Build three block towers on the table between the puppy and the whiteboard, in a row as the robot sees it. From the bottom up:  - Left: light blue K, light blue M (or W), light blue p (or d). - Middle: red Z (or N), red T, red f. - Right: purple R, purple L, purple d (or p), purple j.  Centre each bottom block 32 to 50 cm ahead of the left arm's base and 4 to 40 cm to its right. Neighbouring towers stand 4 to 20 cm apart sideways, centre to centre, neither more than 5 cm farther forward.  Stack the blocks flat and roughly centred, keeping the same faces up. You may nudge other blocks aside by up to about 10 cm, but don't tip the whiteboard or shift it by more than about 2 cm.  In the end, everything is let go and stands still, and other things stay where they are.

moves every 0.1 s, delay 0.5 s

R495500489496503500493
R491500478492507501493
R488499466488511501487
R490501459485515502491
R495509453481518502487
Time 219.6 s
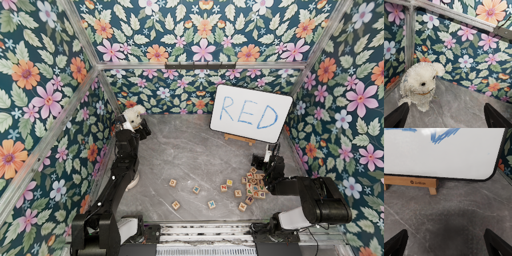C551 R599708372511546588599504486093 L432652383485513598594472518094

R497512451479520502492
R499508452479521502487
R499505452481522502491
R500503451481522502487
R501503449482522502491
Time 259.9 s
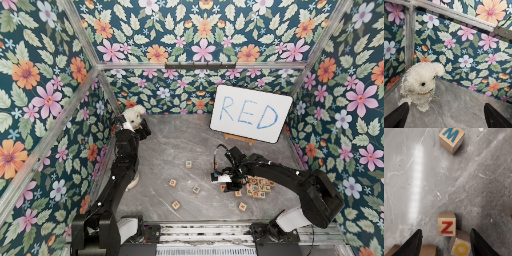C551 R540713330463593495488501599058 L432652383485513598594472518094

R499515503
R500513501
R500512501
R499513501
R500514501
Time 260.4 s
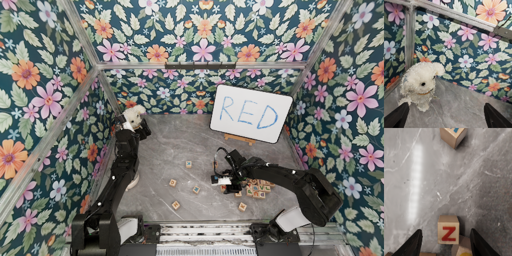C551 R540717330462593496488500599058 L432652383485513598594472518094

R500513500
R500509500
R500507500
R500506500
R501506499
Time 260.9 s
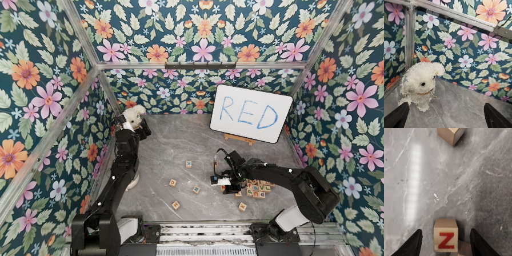C551 R540720330462592496488499599058 L432652383485513598594472518094

R501506499
R501505499
R501504499
hold
hold
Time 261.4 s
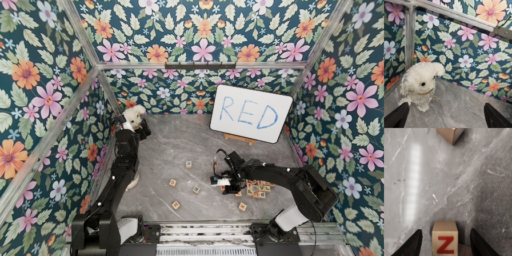C551 R540721331462592496488499599058 L432652383485513598594472518094

hold
hold
R500500500500501499460
R500500500500501499460
R500500500500500499476
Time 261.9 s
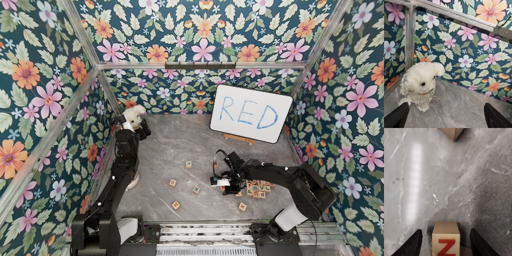C551 R540723330463593495488501599058 L432652383485513598594472518094

R501500501500500499489
R501500501500500499489
R501500501501500499489
R501490501
R501481501
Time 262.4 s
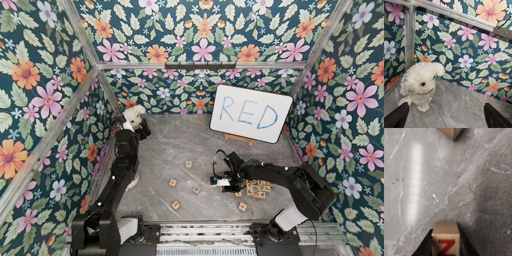C551 R540723330463593495489501599028 L432652383485513598594472518094

R500466502
R498453504
R491451513503501502490
R486457518
R481475524500502500490
R478491527498503499490
R476502529498503499490
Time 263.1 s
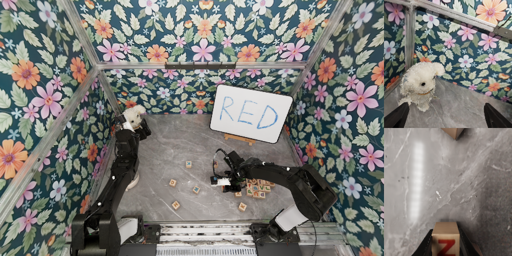C551 R541719330465593494490503599028 L432652383485513598594472518094

R474504531499503499490
R472500534
R470499536502503501490
R470500536502503501490
R470501535501503501490
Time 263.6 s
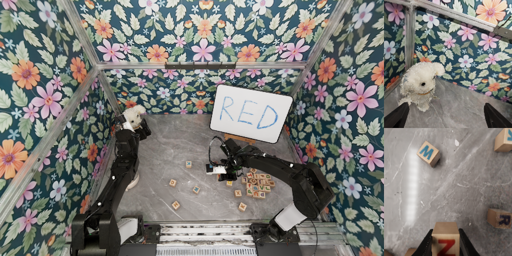C551 R534708340463593496492501600028 L432652383485513598594472518094

R472505533501503501490
R476507528
R482507520
R486508514501501500490
R488508511
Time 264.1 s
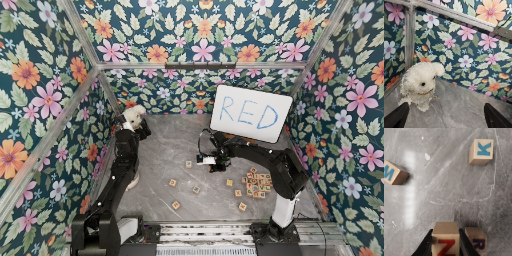C551 R523712353464593497496502600028 L432652383485513598594472518094

R489508510
R489507510503501501490
R490503509503500502490
R490501509503500502490
R491501508503500502490
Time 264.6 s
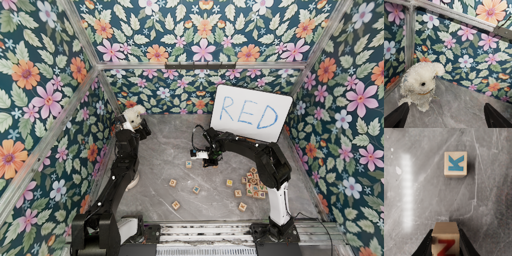C551 R517717362464593497499503600028 L432652383485513598594472518094

R491503507503500502490
R492504507503500502490
R492504506503499502490
R494503504502499502490
R495502503
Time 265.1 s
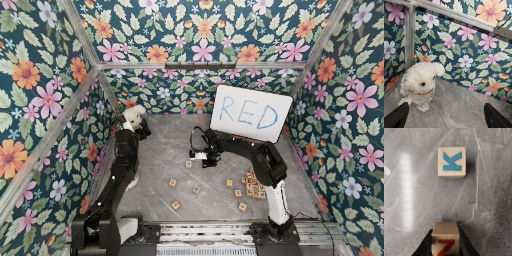C551 R516721364465594496500504600028 L432652383485513598594472518094

R495500502
R495500501
R496500501
R496500501
R496500501
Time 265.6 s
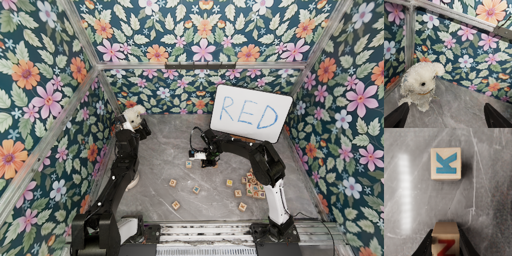C551 R515723365464593498500502600028 L432652383485513598594472518094

R497500500
R497500500
R498500500
hold
hold
hold
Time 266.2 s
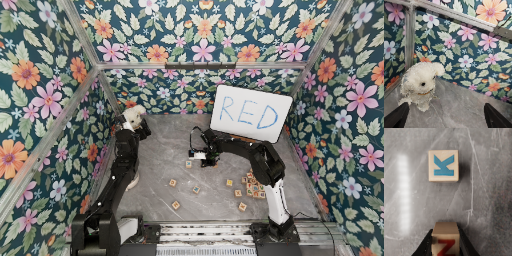C551 R514723365463593499500501600028 L432652383485513598594472518094

R499500499500500500531
R499500500500500500531
R499500500500500500522
hold
R500497501
R500497501
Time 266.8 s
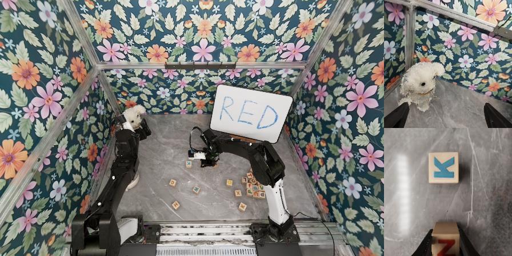C551 R514723365463593499499501600036 L432652383485513598594472518094

R500488501
R500478501
R500465500
R501454499
R500449490501504500500
R500445482501507501500
R497457469501512501500
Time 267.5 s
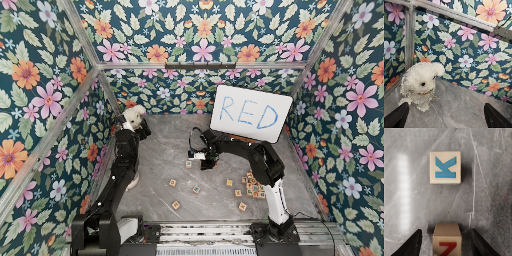C551 R514723365464593498499502600058 L432652383485513598594472518094

R496472462501517500500
R498490456500521498500
R497499459500524498500
R495499465502526500500
R494496470504528502500
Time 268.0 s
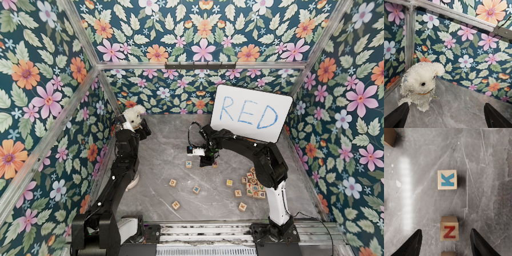C551 R511708362461592500502501600058 L432652383485513598594472518094

R496492485505522503500
R495492488505521503500
R496493491505520503500
R499496487504519502500
R499494490504514502500
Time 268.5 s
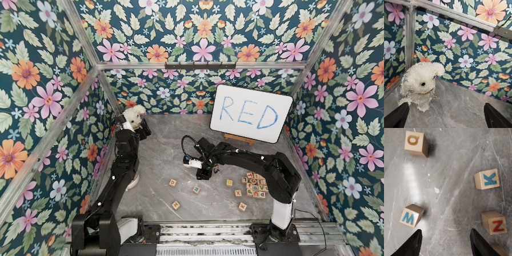C551 R509709341467594504523504597058 L432652383485513598594472518094

R500494495504513502500
R501496500505512502500
R502498498505510502500
R501498498505509502500
R501496499505508503500
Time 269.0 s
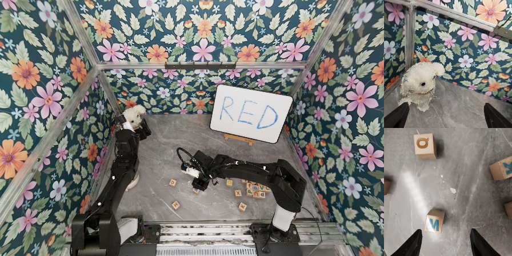C551 R506711332468594510539504592058 L432652383485513598594472518094

R500495501505508503500
R501495500505507503500
R501495501505506502500
R502494503505505502500
R502492505505505502500
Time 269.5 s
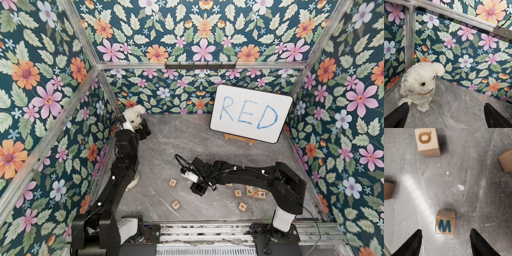C551 R505713329469594513547504588058 L432652383485513598594472518094

R503492506505504502500
R503492505505503502500
R503492505504503502500
R503492505504503502500
R502492505504502502500
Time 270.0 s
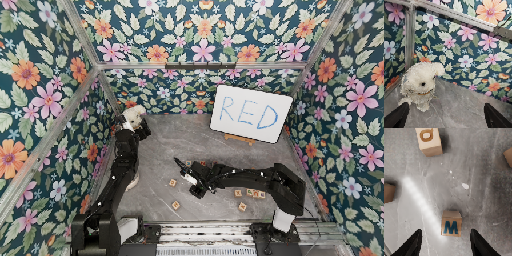C551 R505714327469594514550504586058 L432652383485513598594472518094

R501494504503501501500
R501498502
hold
hold
hold
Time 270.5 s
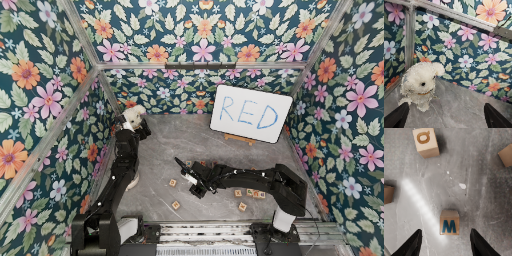C551 R505713328468593517552502585058 L432652383485513598594472518094

hold
R500508500
R500516500
R501521500
R500524501
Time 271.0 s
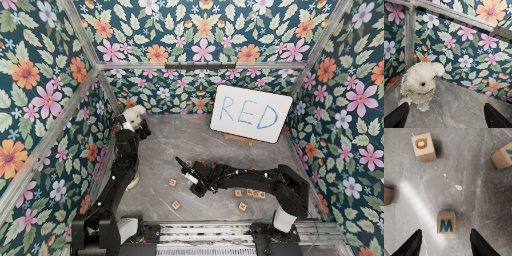C551 R505712329468593519553501585058 L432652383485513598594472518094

R499524501
R498525502
R499523501
R498520501
R499516501499500499488
R499512501499500499488
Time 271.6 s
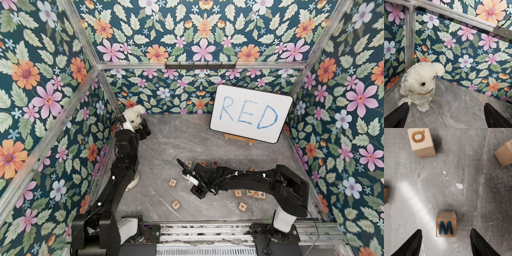C551 R506716328467592519553501585058 L432652383485513598594472518094

R500510501499500498493
R501510500
R502511500
R501509500
R500504501500500499470
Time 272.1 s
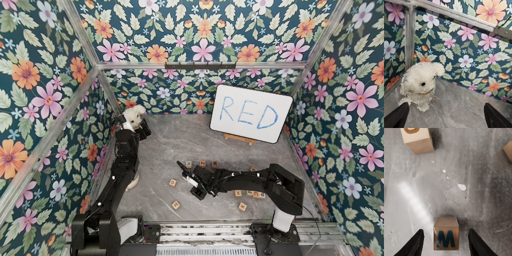C551 R505720329467592520553501585050 L432652383485513598594472518094

R499500501500500500470
R499498501501500501483
R499498501500500501489
R499499501500500500489
R500499501500500500489
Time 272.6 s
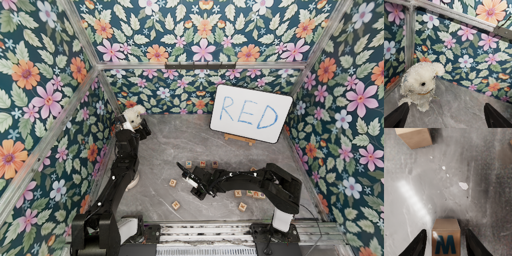C551 R506723328469593519553501585041 L432652383485513598594472518094

R500490502
R499482504500499500490
R497472511500495500490
R495464519501492501490
R495464527501487501490
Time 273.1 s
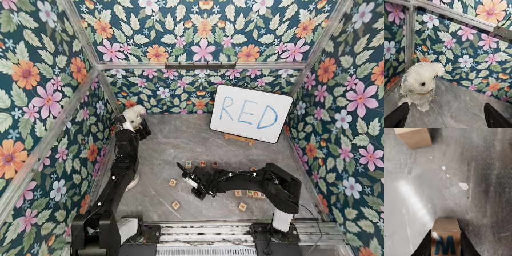C551 R505723328469593519553501585029 L432652383485513598594472518094

R496470530500483500490
R496479529498479499490
R495489528497477498490
R496497526496475497490
R496498525496475497490
R497497513496480498490
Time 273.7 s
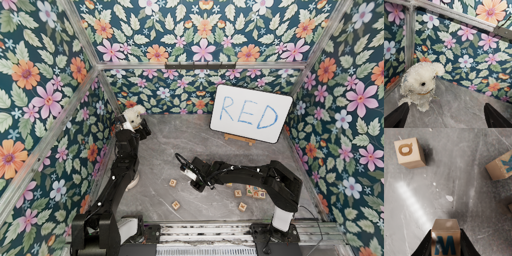C551 R503714337467592520549499587029 L432652383485513598594472518094

R497497510496481499490
R498498507496482499490
R496499510496483499490
R497499506496487500490
R500501504495489500490
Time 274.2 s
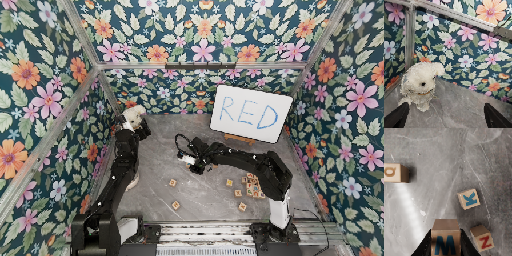C551 R501709354464592514529497596029 L432652383485513598594472518094

R500502501495490500490
R498503501495491500490
R498503501496492500490
R498503500496492500490
R498502501496492501490
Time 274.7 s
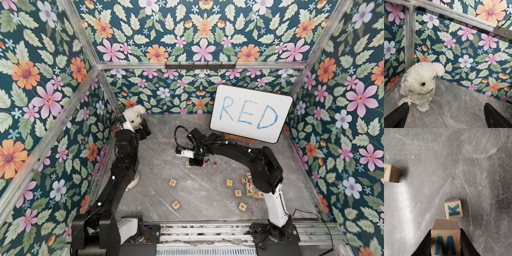C551 R499708361464593508512496599029 L432652383485513598594472518094

R498502501495493501490
R499502500495494501490
R500502496495495501490
R500501493495496501490
R500500492495497501490
